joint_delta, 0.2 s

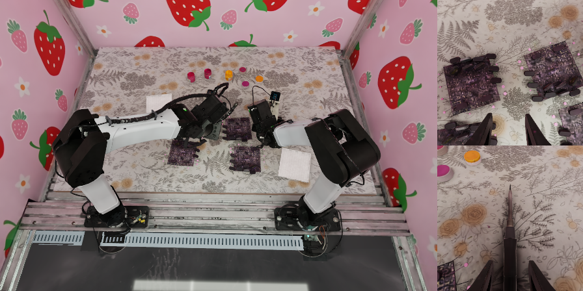R joints 30 97 38 7 33 32, 360 -206 34, 72 -21 -66, -27 -96 1, 39. L joints -53 99 68 -31 -20 -33, 291 13 94, 54 -14 -83, -26 -96 -1, 35. Camera -168 -40 832, 46 2 -89, 2 -100 -2

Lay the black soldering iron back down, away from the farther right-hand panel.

R501524492536505503501 L500502501499500501501
